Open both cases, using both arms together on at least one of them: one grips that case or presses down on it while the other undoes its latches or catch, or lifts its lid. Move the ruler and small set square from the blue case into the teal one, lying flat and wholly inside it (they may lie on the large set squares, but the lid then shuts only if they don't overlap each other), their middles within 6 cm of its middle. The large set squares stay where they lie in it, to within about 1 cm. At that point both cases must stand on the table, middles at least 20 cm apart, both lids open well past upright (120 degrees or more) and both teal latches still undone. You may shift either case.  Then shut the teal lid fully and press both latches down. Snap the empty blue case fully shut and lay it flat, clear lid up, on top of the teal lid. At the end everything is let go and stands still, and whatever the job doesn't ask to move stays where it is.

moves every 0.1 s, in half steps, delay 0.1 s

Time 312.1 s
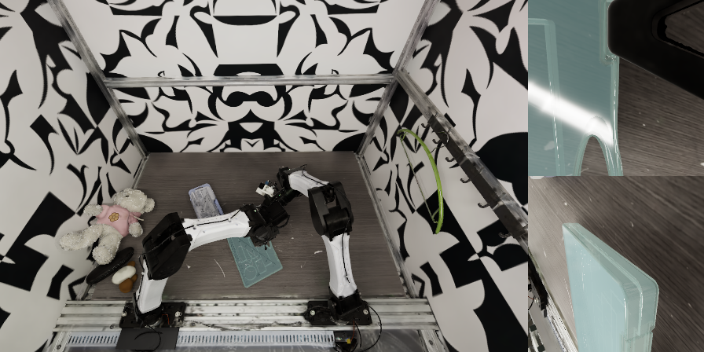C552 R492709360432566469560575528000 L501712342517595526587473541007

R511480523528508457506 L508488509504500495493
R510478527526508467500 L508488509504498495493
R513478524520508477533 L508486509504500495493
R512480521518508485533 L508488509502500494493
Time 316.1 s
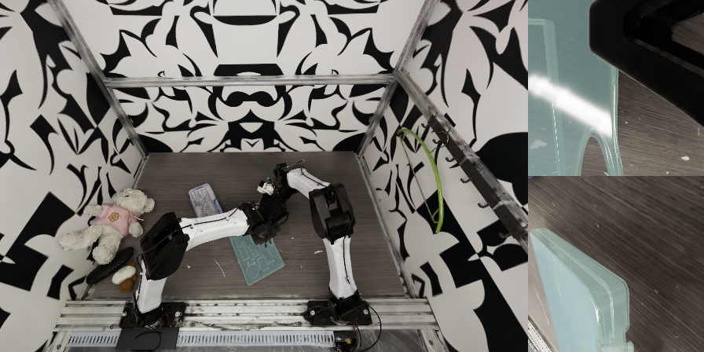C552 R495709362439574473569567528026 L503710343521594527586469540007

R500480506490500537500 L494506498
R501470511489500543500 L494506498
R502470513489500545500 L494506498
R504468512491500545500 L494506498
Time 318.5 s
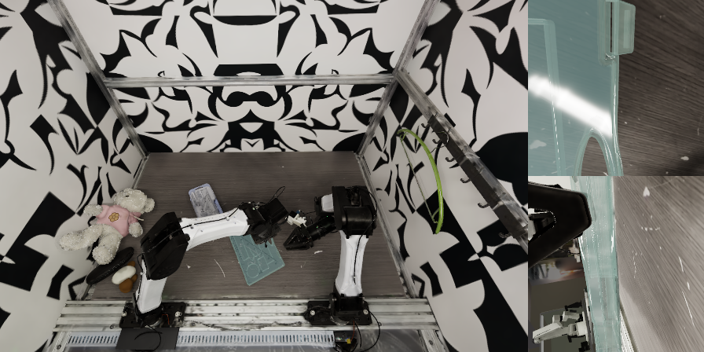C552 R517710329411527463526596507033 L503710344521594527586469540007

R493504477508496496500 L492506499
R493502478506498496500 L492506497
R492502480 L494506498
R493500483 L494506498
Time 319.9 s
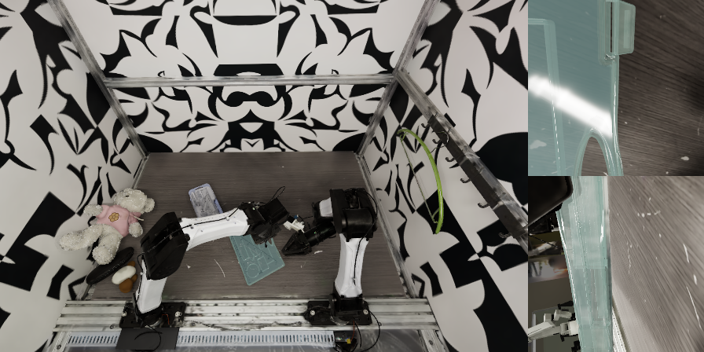C552 R516711324412529463527596511033 L503710343521594527586469540007

L494506500
L494506498
L494506498
R501500496 L494504498
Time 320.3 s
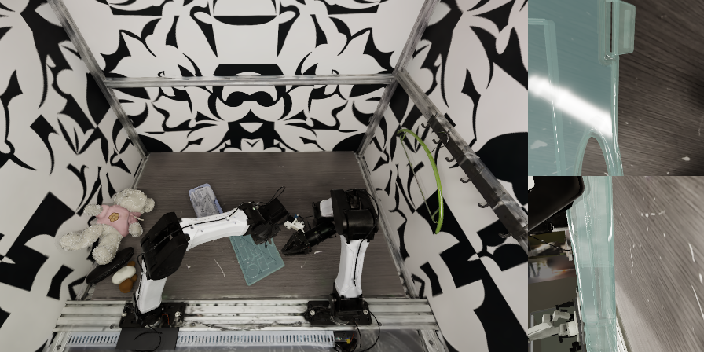C552 R515711325412530463528595511033 L503710343521594527586470541007

L494504500
L496504501
L496504499
L496504499
L496504499
L496504499
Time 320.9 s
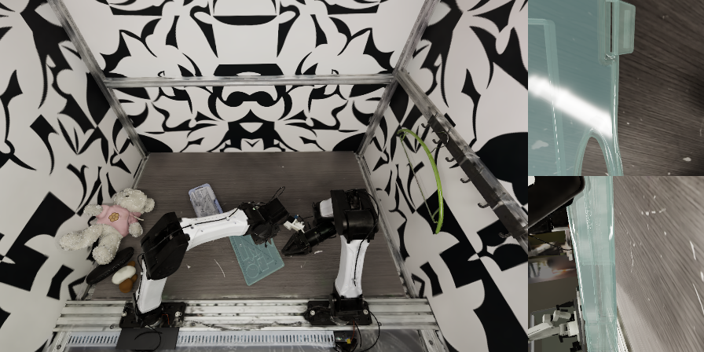C552 R515711324412530463528595511033 L503710343521594526586470541007

L496504499
L496504499
L496504501
L496504501
L496504499
R497496501503498499500 L496504499
R492492504506498496500 L496504499
R482498490503498497500 L496504499
R473506474497498497500 L496504499
R477512475494500498500 L498504499
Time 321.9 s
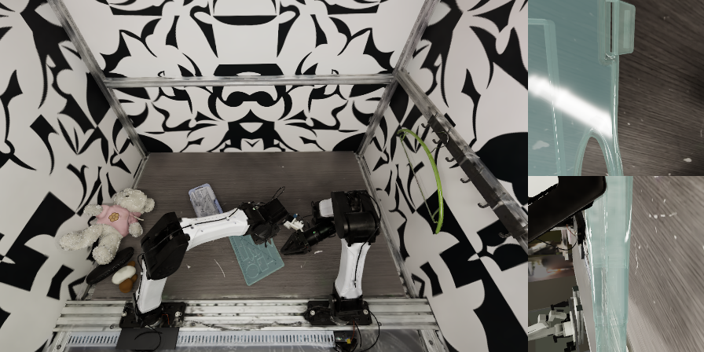C552 R514710322413532462529595513033 L503710343520594527586470541007

R482510490 L496504499
R489504509501504503495 L498502499
R490500511501504503495 L496504499
R491498508501504503491 L496504499
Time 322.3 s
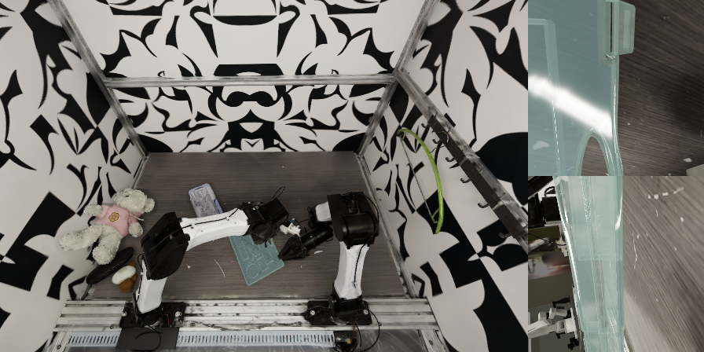C552 R512712320414533461531594511030 L503710343520594527586470541007

R491496508501502504491 L498504499
R496498505504502493491 L498504499
R501504504510500482491 L499504497
R502506507515500469491
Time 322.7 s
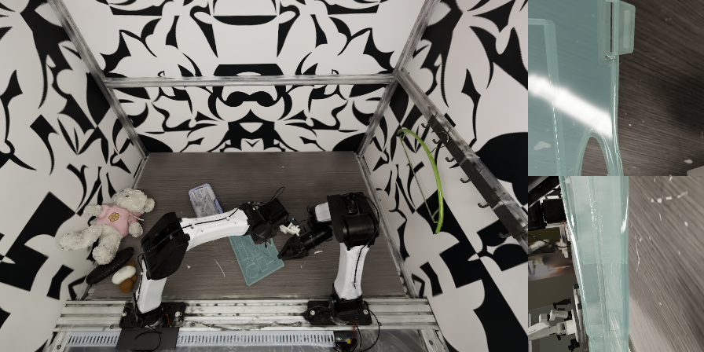C552 R512711320414534462532594512020 L502710344520594527586470541007

R503506510516500459495
R504508508516500453495 L499504497
R506512508516500446495 L499508497
R505508516519502445506 L499508497
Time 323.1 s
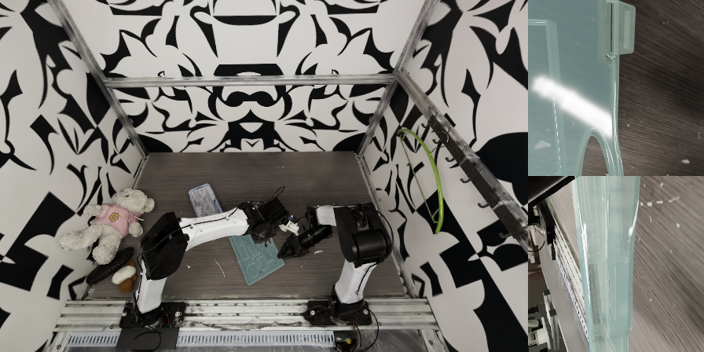C552 R512710320421552466547586522021 L502709344520594527586470542007

R502504524523504445500 L499510497
R502502526523506453500 L501510496
R502500530520506460500 L501510496
R503500528515506469500 L501510496
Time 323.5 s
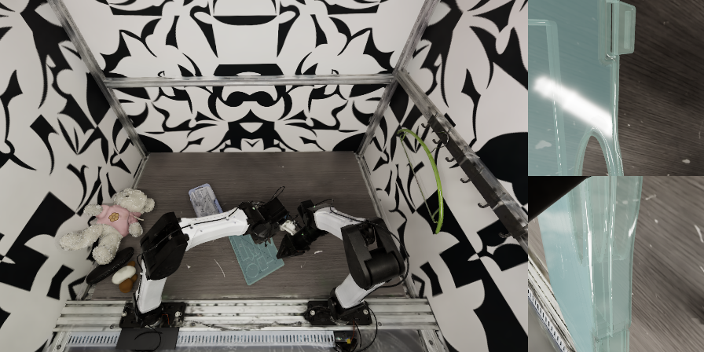C552 R512710321438573472567568531020 L502709344519594527586470542007

R504500527514506473500 L501508496
R504500527511506481514 L501508496
R504502527509506486514 L501508496
R502500526507504492509 L501508496
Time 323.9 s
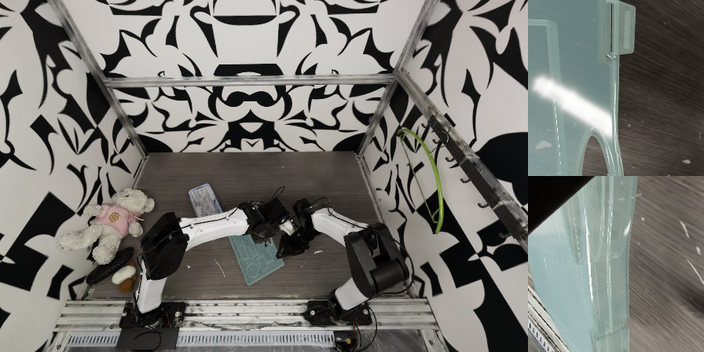C552 R512710321446580475574560532033 L502709344519594527586470542007

R497498522508502496500 L501508496
R495496521507502498500 L501508498
R495496521506500500500 L501508498
R494500517499500515500 L499508496
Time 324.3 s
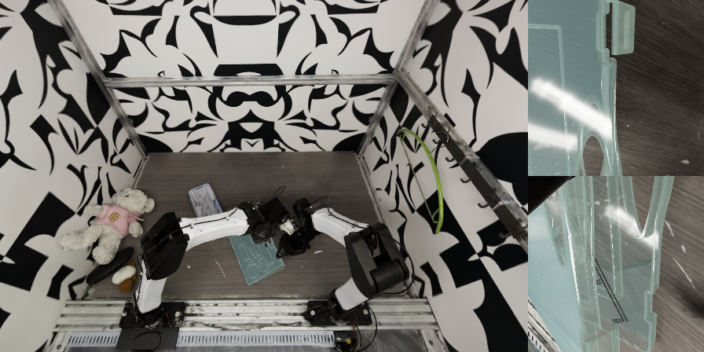C552 R513710321447581475575559531033 L502709344520594528586470542007

R493502514490500528500 L499508496
R490506509483500543500 L499508496
R490508503479500550500 L499508496
R488508504480500552500 L499508496
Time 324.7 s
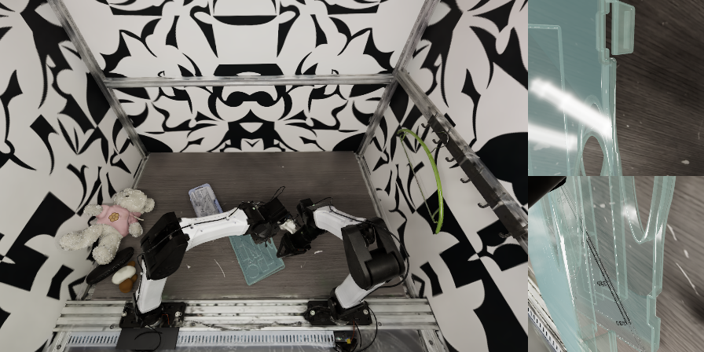C552 R513711322435570470566571523033 L502709344520594528586470542007

R489508507482500553500 L499508496
R489506507488500547500 L499506496
R491502508493498540500 L499504496
R495498509496498537500 L499502496
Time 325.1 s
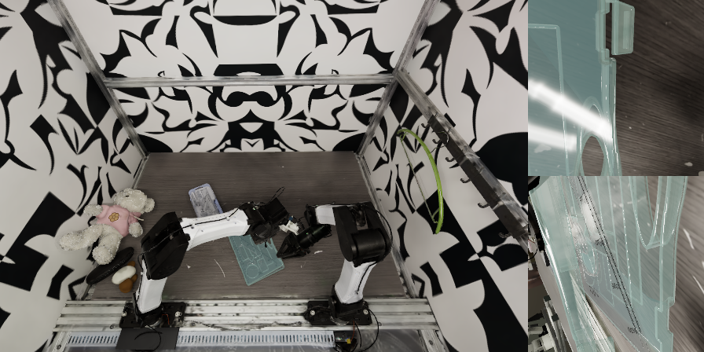C552 R512712321422551464550585513033 L502710344519594528586470542007

R497498509493498540500
R494496506498498531495
R491496501504498520495
R493498502509496511491
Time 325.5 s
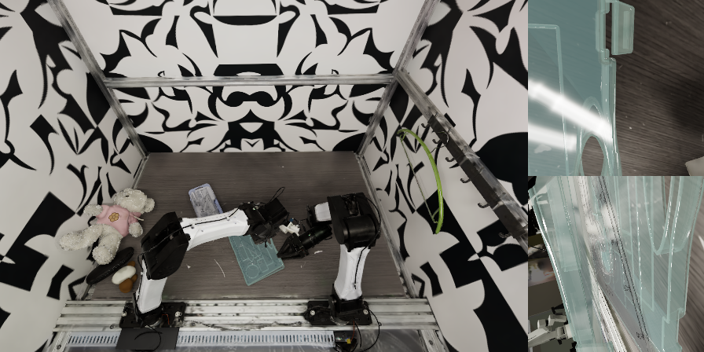C552 R512712321415536462536593509029 L502710344519594528586470542007

R494500504506498506491
R499500502511498493491
R505502498516496478491
R506504500521496463491
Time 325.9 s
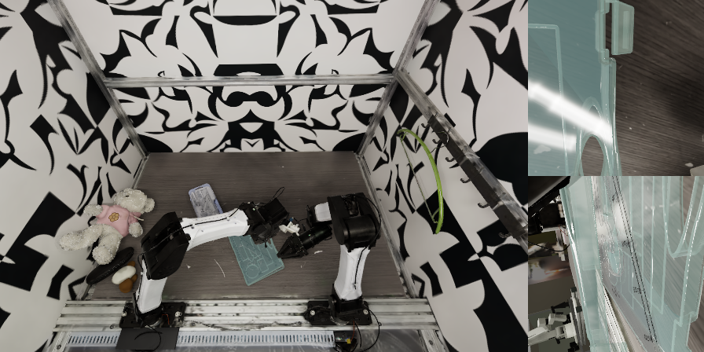C552 R511711321415537463535593512019 L502710344519594528586470541007

R508506503522498455492
R508508503519500450495
R507508504518502447495 L499502497
R504502514519502450506 L497502497
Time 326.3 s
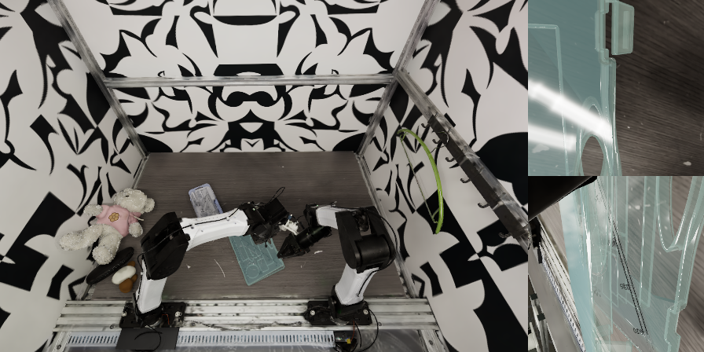C552 R512711321426559468553581524019 L502710344520594528586470541007

R500496525523504453500 L499502496
R500494523520504460500 L499502496
R500494523516504465500
R500494523512504479500
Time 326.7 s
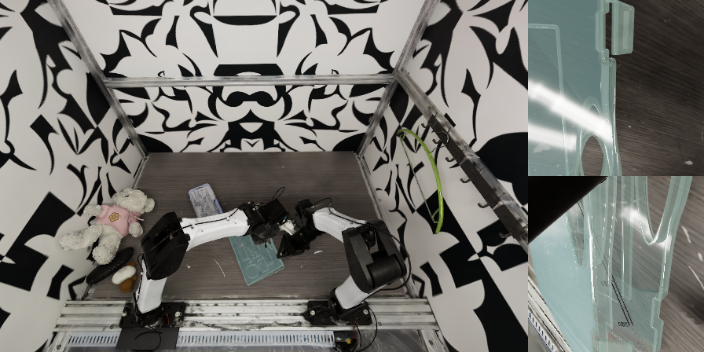C552 R512710321443578474571563532020 L502710344520594527586470541007

R500496523508504488500
R502498520497506501514
R506502519488508511505
R506494519483506524500
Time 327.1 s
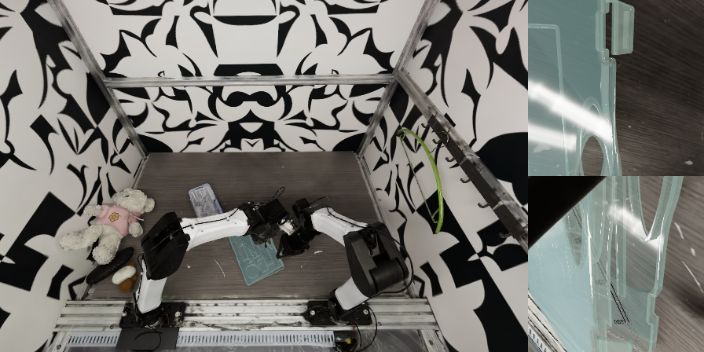C552 R512710321445580474573560531027 L502710344520594527586470541007

R502484520483504537495
R497476516487500544500
R495470515488498549500
R492468512489498549500
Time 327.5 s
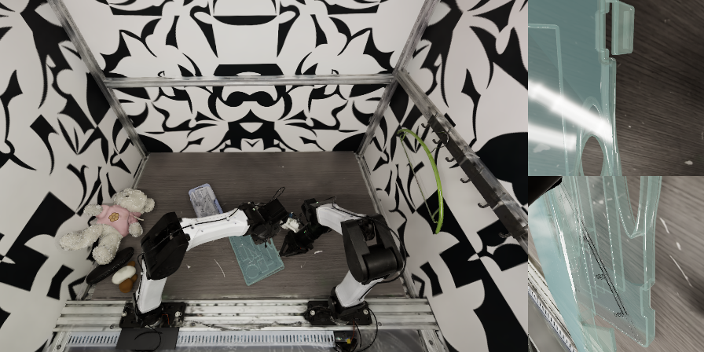C552 R515709322434569469566572521025 L502710344520594527586470541007

R494468511489498549500
R504468514491498545500
R511470517493498540500
R511474517496498530500
